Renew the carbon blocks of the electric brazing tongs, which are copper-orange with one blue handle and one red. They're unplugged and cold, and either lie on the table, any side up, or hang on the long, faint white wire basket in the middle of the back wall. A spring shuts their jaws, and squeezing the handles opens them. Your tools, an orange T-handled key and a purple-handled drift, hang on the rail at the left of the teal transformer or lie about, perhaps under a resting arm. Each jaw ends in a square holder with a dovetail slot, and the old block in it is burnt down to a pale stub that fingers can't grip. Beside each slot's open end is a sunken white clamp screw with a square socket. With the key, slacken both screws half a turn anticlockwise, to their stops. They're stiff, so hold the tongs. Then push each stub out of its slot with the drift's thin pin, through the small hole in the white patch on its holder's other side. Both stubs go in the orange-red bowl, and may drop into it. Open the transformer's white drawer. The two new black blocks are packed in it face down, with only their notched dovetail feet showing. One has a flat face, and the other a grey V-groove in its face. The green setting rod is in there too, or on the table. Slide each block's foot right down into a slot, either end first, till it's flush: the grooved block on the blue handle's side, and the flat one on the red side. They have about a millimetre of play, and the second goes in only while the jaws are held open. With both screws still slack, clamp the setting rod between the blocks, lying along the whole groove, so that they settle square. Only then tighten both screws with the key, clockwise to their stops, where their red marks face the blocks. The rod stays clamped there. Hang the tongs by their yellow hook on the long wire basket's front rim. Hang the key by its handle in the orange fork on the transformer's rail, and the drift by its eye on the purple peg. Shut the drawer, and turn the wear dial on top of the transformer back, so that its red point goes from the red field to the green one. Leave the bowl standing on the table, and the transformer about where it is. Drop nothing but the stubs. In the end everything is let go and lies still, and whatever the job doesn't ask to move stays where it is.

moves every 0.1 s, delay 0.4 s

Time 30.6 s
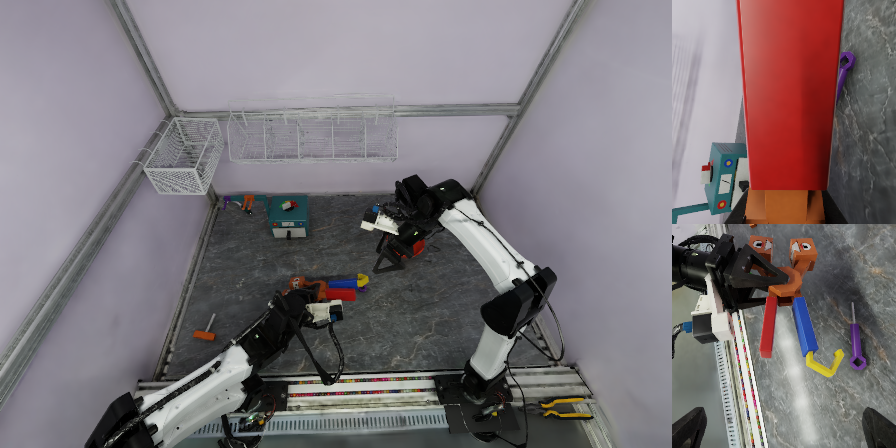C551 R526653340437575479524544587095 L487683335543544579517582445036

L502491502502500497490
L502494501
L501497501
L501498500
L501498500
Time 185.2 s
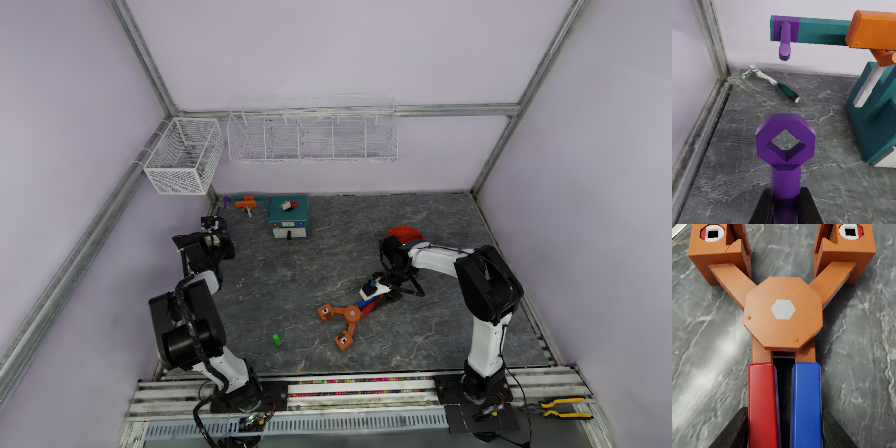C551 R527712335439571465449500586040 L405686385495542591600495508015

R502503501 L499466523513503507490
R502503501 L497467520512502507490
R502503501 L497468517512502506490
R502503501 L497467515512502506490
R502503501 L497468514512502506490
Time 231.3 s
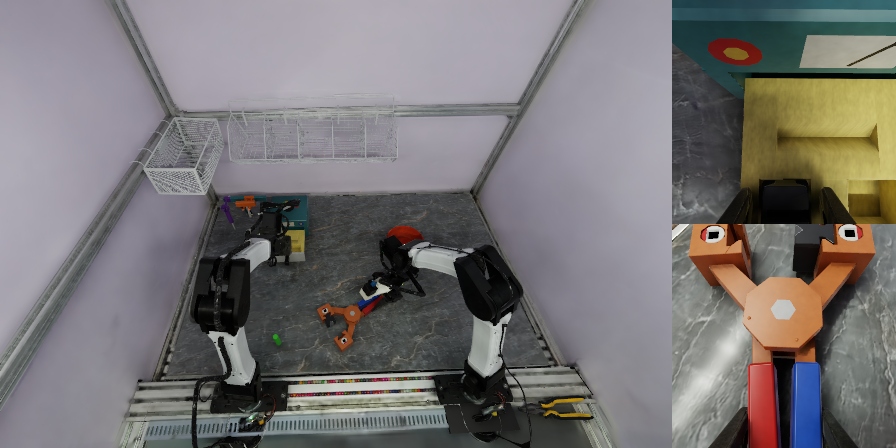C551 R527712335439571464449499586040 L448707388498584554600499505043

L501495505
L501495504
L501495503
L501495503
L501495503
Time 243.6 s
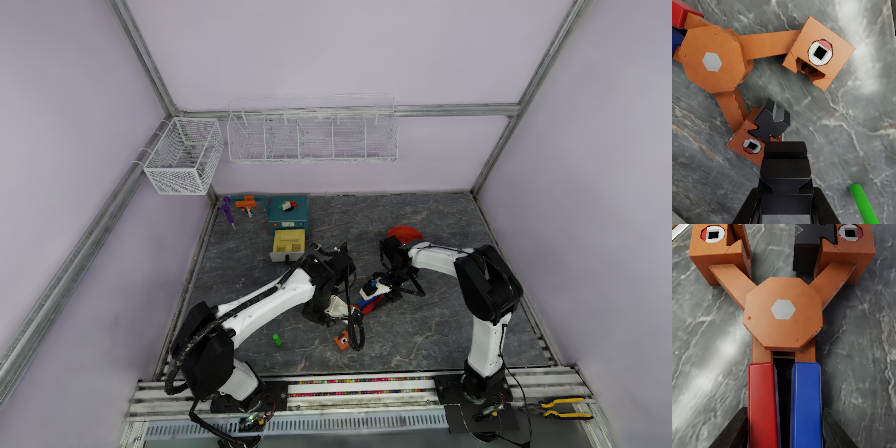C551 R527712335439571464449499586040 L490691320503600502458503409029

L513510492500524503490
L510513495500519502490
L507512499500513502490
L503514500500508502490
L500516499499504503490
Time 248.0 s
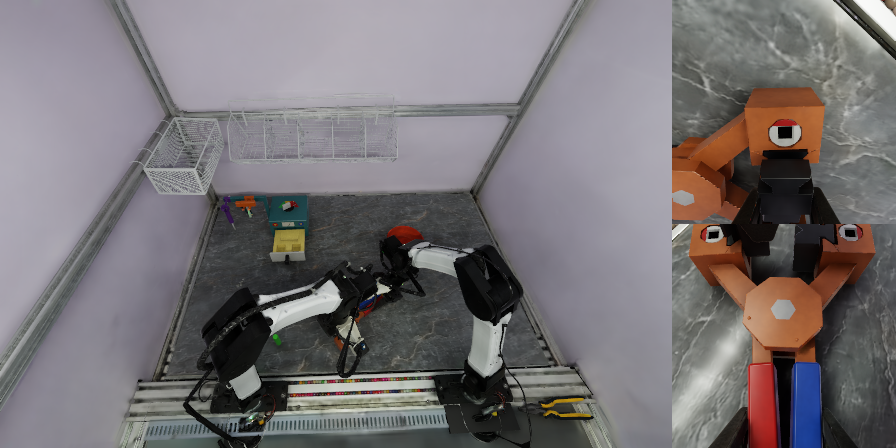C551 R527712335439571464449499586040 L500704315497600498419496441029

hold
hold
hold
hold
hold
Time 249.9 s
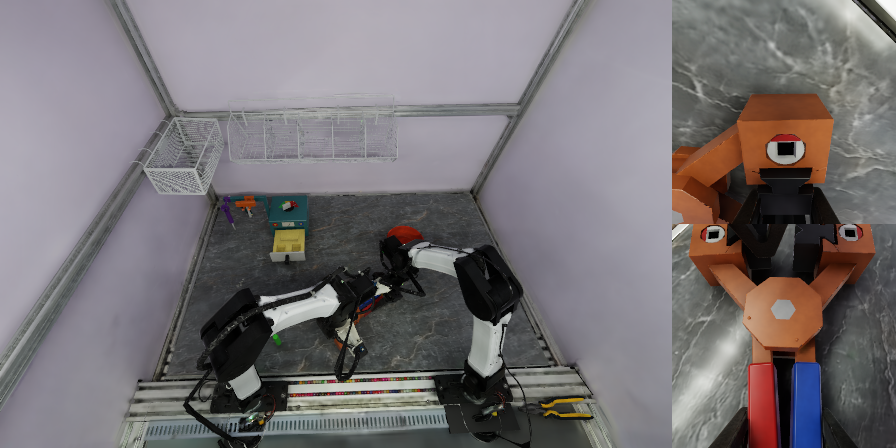C551 R527712335439571464449499586040 L500708315499600499419499441029

L499505500
L499505500
L499504500
L499504499
L500503499
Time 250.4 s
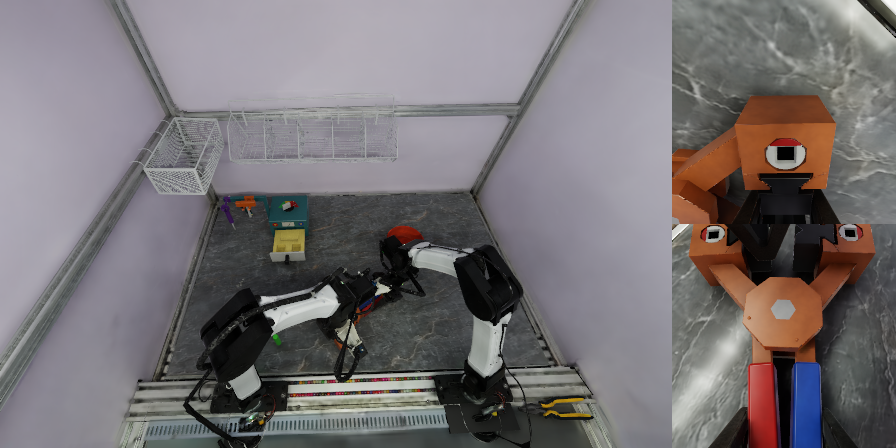C551 R527712335439571464449499586040 L500709315499600500419499441029

L500503499
L499503499
L499503500
L500503499
L500503499
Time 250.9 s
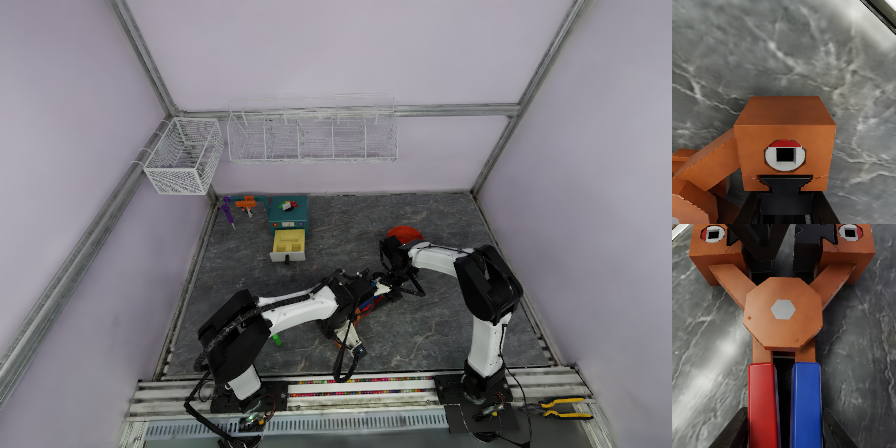C551 R527712335439571464449499586040 L500709315501600501419501441029

L500503499
L499503499
L499501499499500500518
L499500499499500500518
L500490499499500500513
L504477502
L501470502500495499500
L497465502501490498500
L490469501501483497500
L483473500501476497500
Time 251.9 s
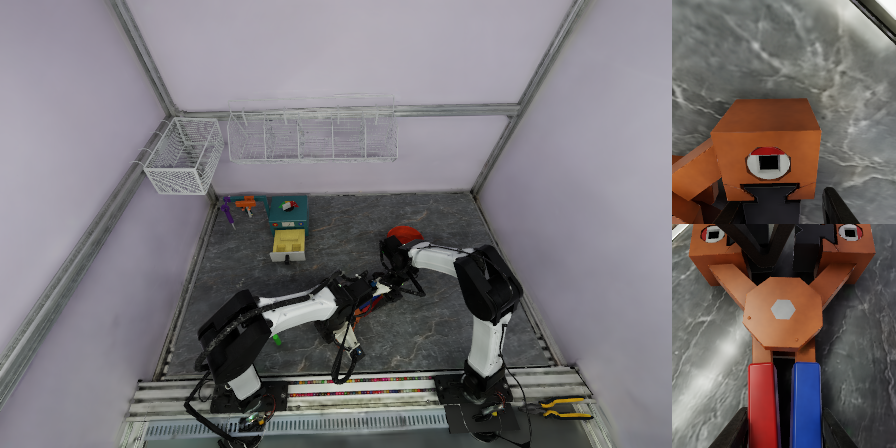C551 R527712335439571464449499586040 L499710314499600499419498441046

L480478500501472498500
L478483497500470499500
R501501500 L478485497500469499500
L478485497501469498500
R501492501 L478485498501468498500
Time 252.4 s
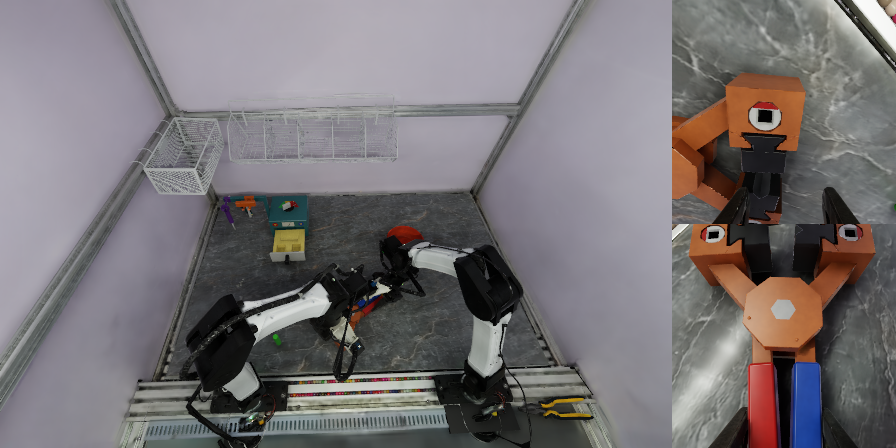C551 R527712335439571464449499586040 L496703314499600500426499433046

R501483501 L478485498501468498500
R500473500501502498490 L479485498501468498500
R499464500500505499490 L478486498501469498500
R497462498500513499490 L478486498501469498500
R495460498499520501490 L478486498500469499500
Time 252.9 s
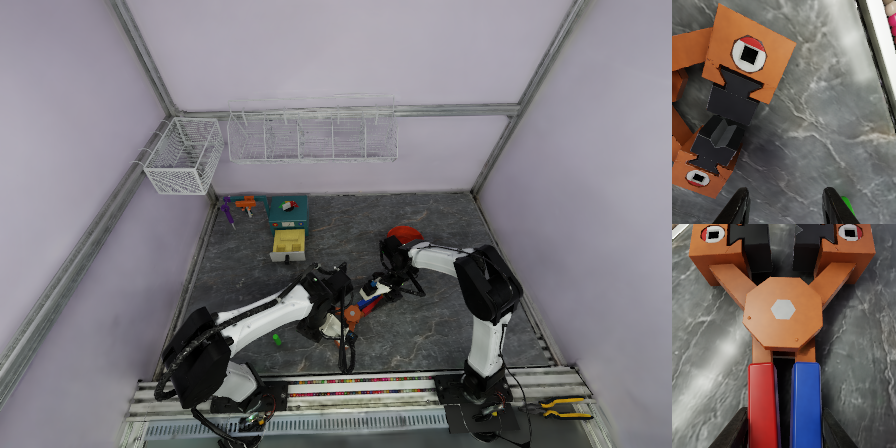C551 R527712335439571464449499586040 L485699313498600500456499410046

R490462497499525503490 L479486497500469499500
R485463498499527506490 L479486497500469499500
R481464501500528508490 L478487496501469498500
R479463505500529510490 L478487496501469498500
R478463507501529511490 L478487496501469498500
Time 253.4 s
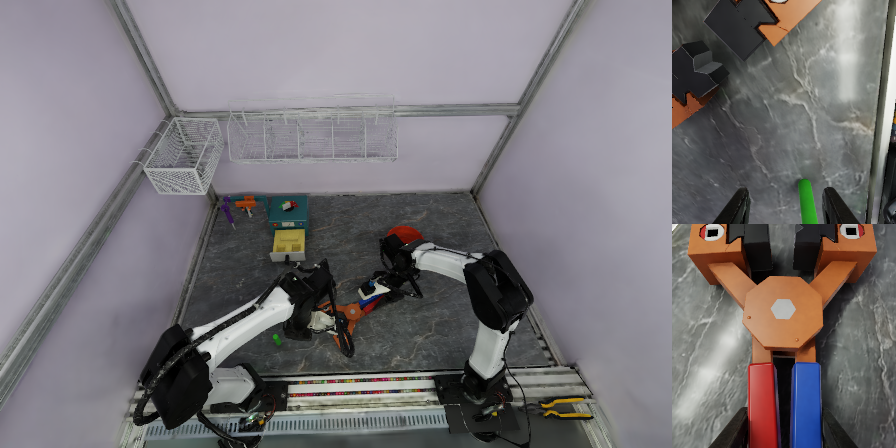C551 R528709334442577472457501590040 L475697311498600500490500401046

R477462508502529511490 L479487496500469499500
R477462508503528512490 L479487496500470499500
R477461509504528513490 L478488496500470499500
R477461510504528514490 L479489496501471499500
R476461511505528514490 L479490496501472499500
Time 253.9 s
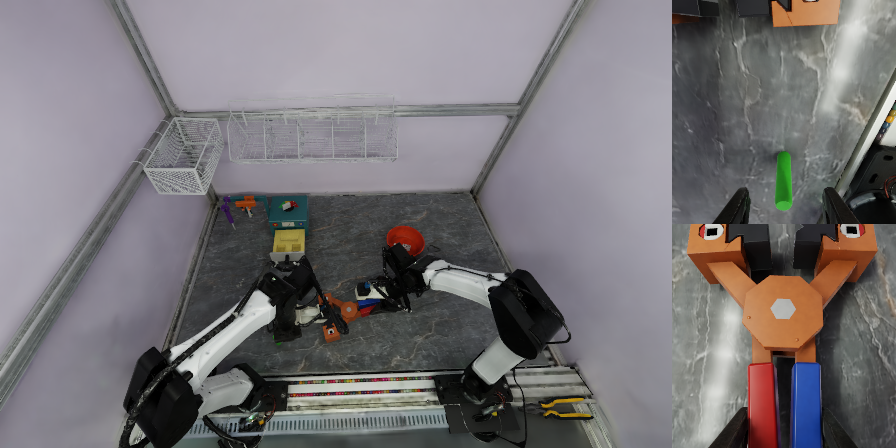C551 R526707331441580491488503599040 L466694310498600500526501403046

R476461511505526514490 L486498497501479498500
R477461511506522515490 L492504498501485498500
R479460512506518515490 L497507499501491498500
R481460513506515515490 L501505503503493498500
R481460513506510515490 L503500507504494497500
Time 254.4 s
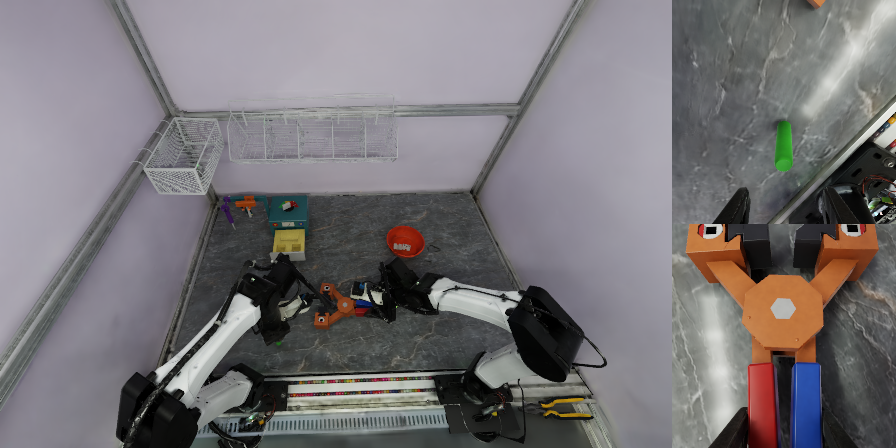C551 R523706329444582512520500598040 L457692308498600499557501418046

R479460511507513516490 L504496508505495497500
R477460508508517516490 L504494508505496497500
R475461507508521515490 L503494507504497498500
R474461509509524515490 L503494506504497498500
R477461513509519516490 L503494506503497498500
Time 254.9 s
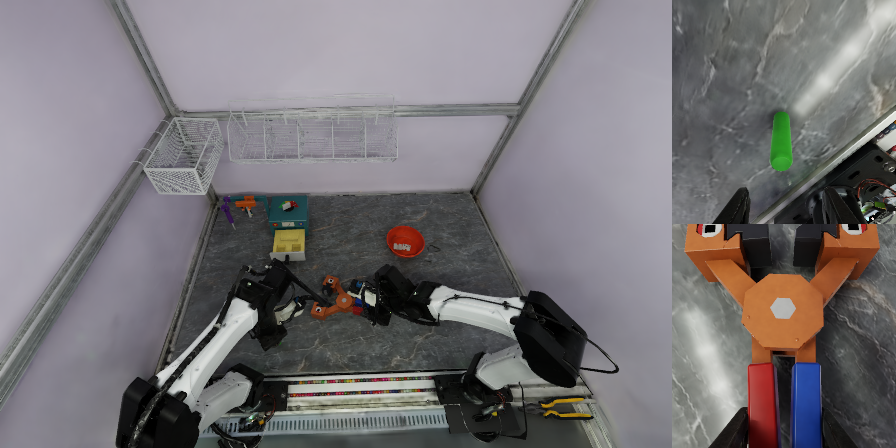C551 R521706330449583524540498592040 L454696305497600496564499423046

R480461516508513516490 L502494506503497498500
R482461517507508516490 L502494505503498498500
R480462515507504516490 L502494505503499499500
R478462513506501517490 L502495504
R477462512507500517490 L502497502
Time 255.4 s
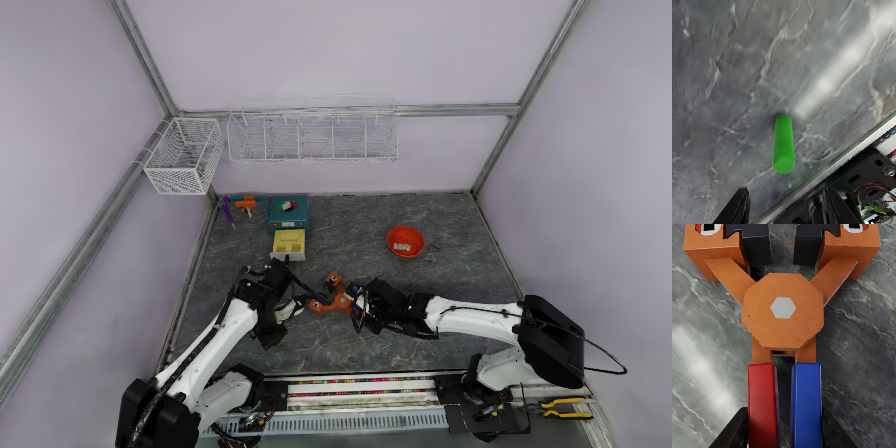C551 R519706327457583536558494581040 L454696306497600497565500424046

R477462511507499516490
R478463510507499516490
R479467510506498514490
R483475509505499511490
R488485506503499507490
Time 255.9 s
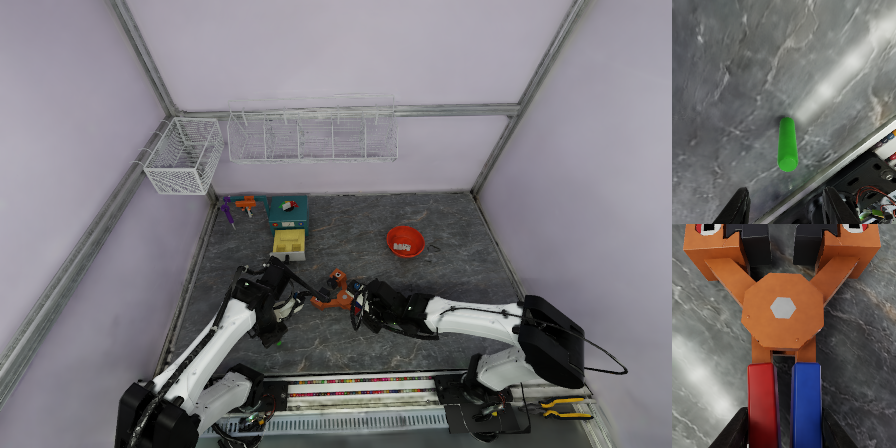C551 R519706328459582540563494578040 L455694307499600500567501426046

R494494503502499503490
R498499500
hold
hold
hold
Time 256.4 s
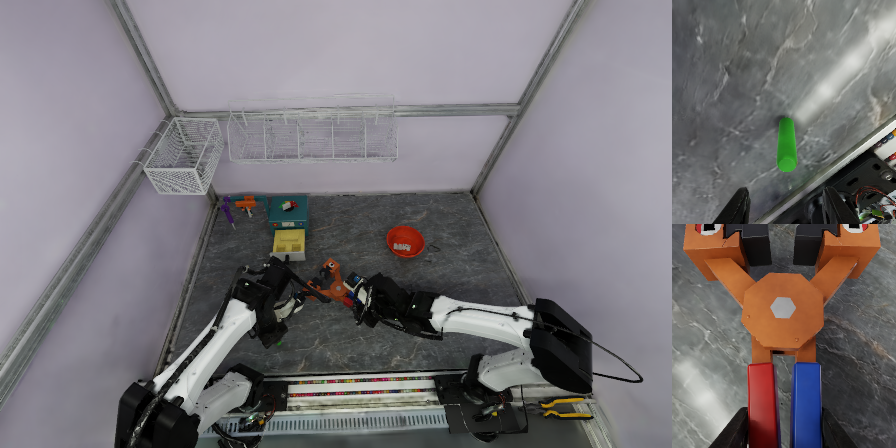C551 R514697331448574543563498578040 L455694307499600500567501426046

R500510500499500499490 L500509501500500500490
R500519500499500498490 L502519502500500500490
R501528499498500497490 L501525501499500500494
R502536498497500496490 L500527499
R506538496496500494490 L500519500
R508537495496499494490 L501517501
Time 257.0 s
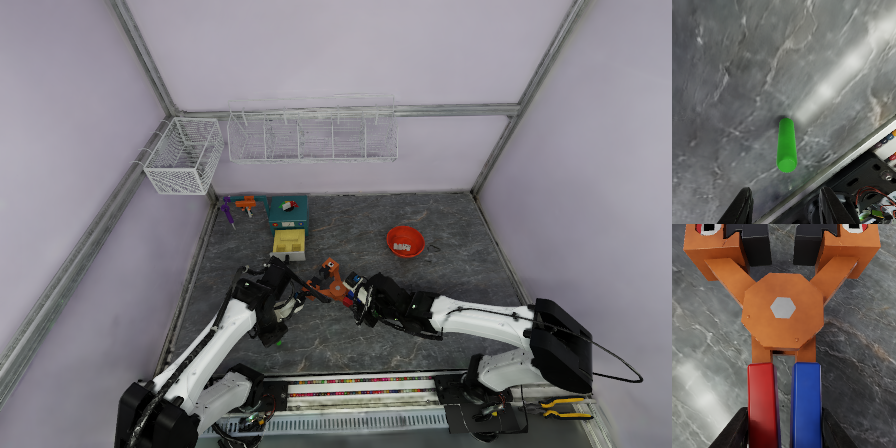C551 R513697331447573544563499578040 L455694307499600500567501426039

R507532495496499495490 L500517500
R506529496497500496490 L499518498
R506526496497500496490 L499514498
R507526495497500496490 L499510498
R508527494497500496490 L499507498
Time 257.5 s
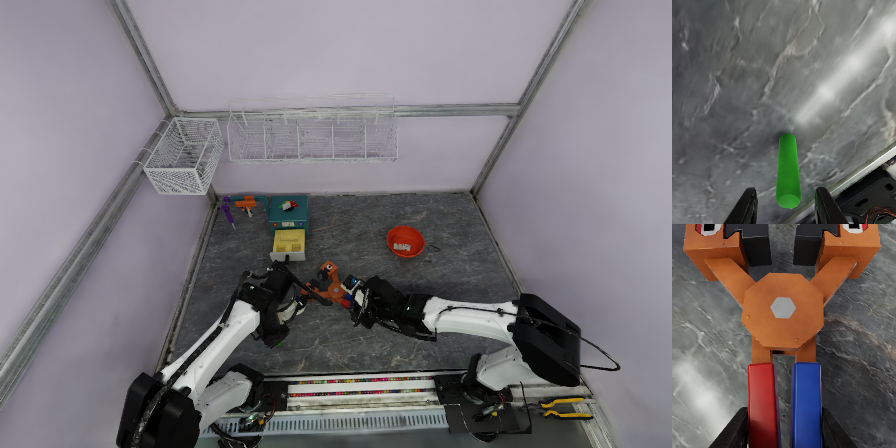C551 R512702332448574543562499578040 L455701308499600500567501426036

R508526494497500495490 L498507496
R508528494497500495490 L498507495
R508528494497500495490 L498507495
R509527494497500495490 L498505496
R509525494497500495490 L499503498
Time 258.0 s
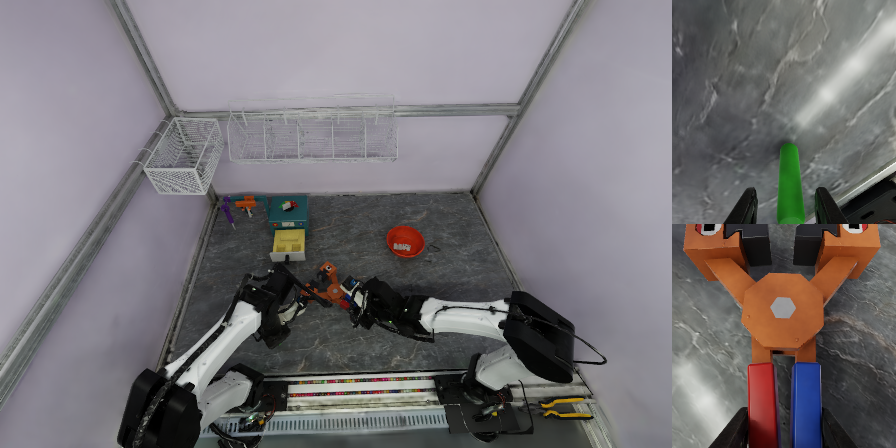C551 R512705332447573543562499578040 L456703308499600501567501426036

R509522494497500495490
R509520494497500496490
R509521494497500495490
R510521493497500495490
R509519494497500495490
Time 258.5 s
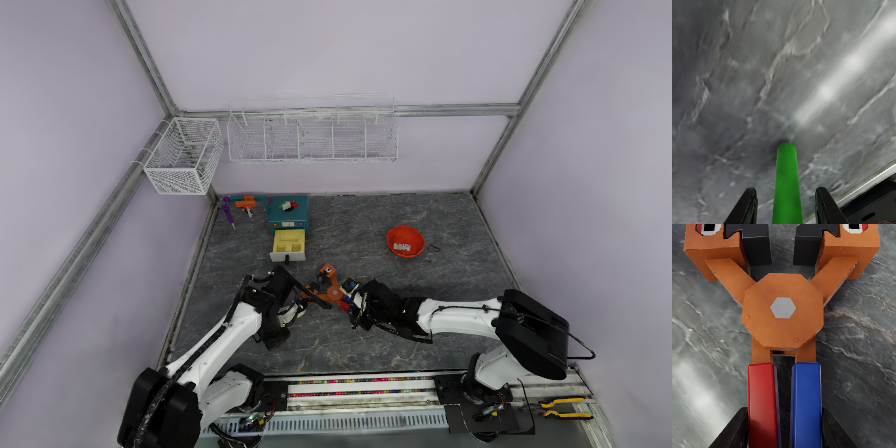C551 R512708332447573543562499578040 L455705307499600499567500426036

R507513495498500496490
R503505498
R503505498
R503505498
R503504498
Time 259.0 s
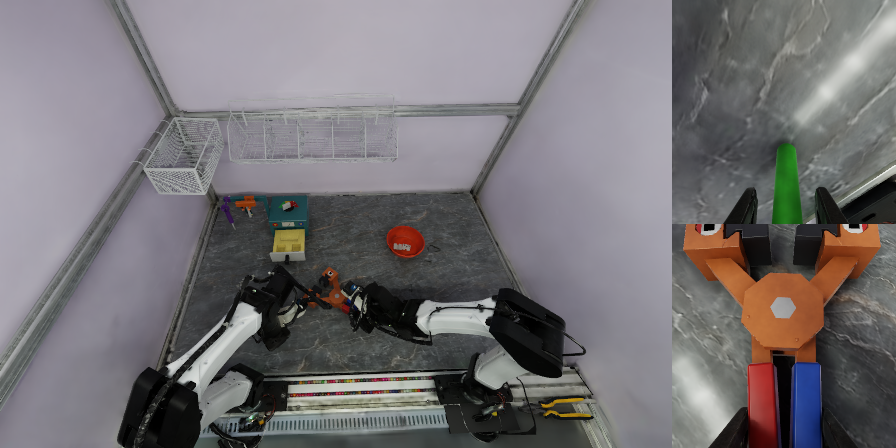C551 R513711331449575542562499578040 L455705307499600499567500426036

R504504498
R504504498
R504504498
R504504499
R504504499
R504504499
R503504498 L500500500500500500464
R503504498 L500500500500500500464
R503504498 L500500500500500500486
R504504499 L500500500500500500486
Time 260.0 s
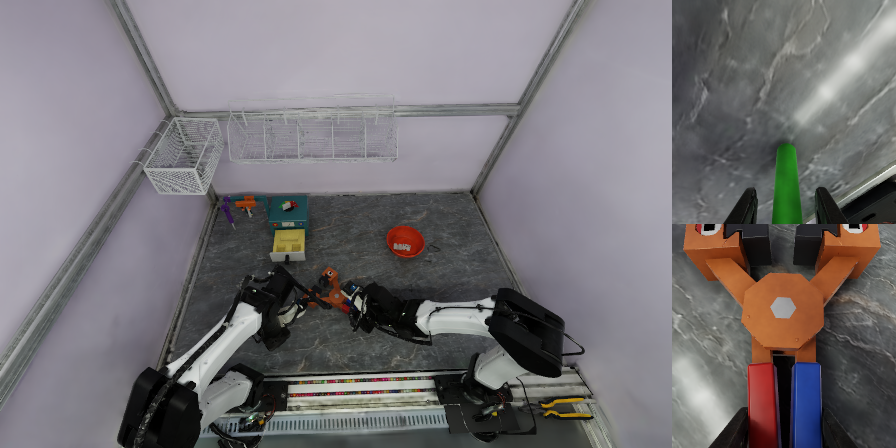C551 R513712331449575542562499578040 L455705307499600499567500426036

R504504499 L500500500500500500486
R503503499
R503503498 L500499500
R503503499 L500492500
R503503499 L501485500
R503503499 L506475508501496500490
R503503499 L511466516502491499490
R503503499 L518468526501484499490
R503503499 L521475530500479500490
R503503498 L516484522499482500490
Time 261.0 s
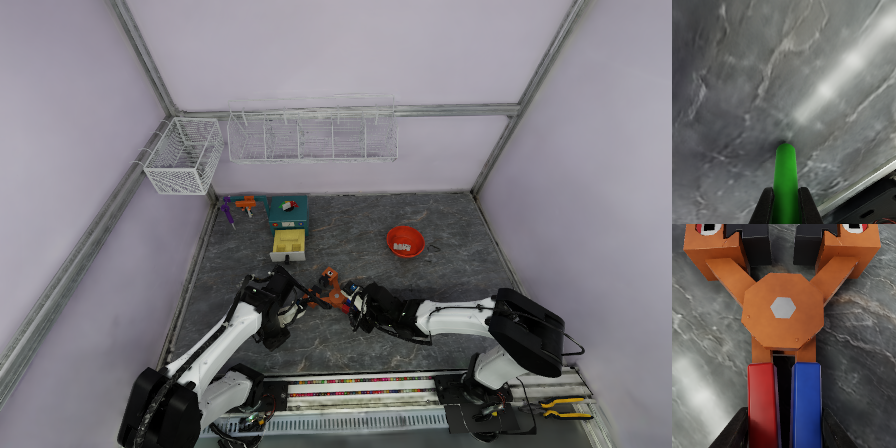C551 R513712331449575542562499578040 L455704307498600498567500426015

R503503499 L518486524500480500490
R503503499 L520484527501477500490
R503503499 L517486524502481500490
R502503498 L519486527502479499490
R502503499 L520486528502477500490
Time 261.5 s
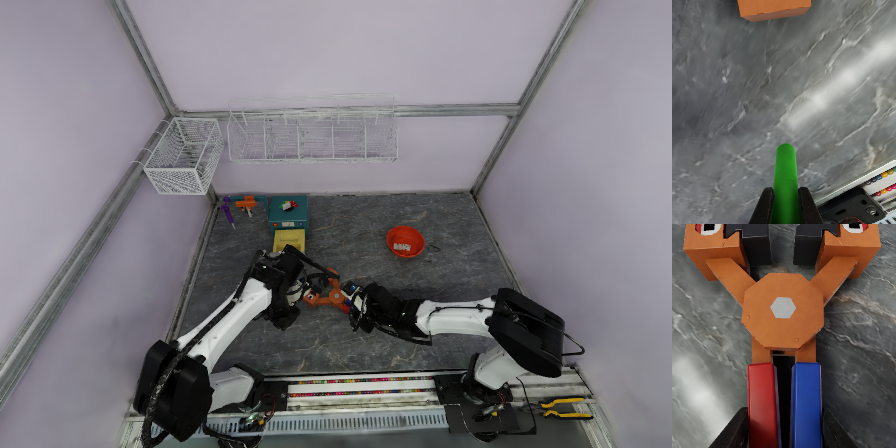C551 R513712331449575542562499578040 L461695317498600499578500438015

R502503499 L517487525502482500490
R503503499 L519489527502480500490
R502503499 L519488528501477500490
R502502499 L517489524501481500490
R502502499 L519490527502480500490
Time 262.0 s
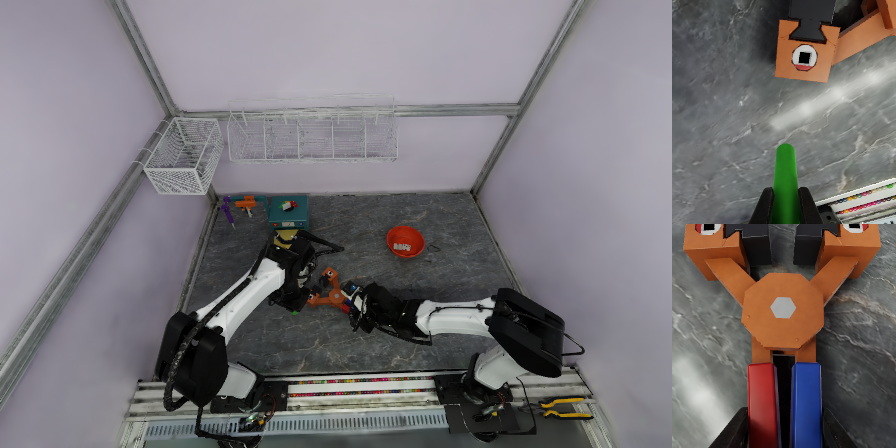C551 R513712331449575542562499578040 L468692327498600498591501458015

R502502499 L520490527501478500490
R502502499 L517490523501482500490
R502502499 L518491526501480500490
R502502499 L516491523500479500490
R502502500 L516491522501482500490
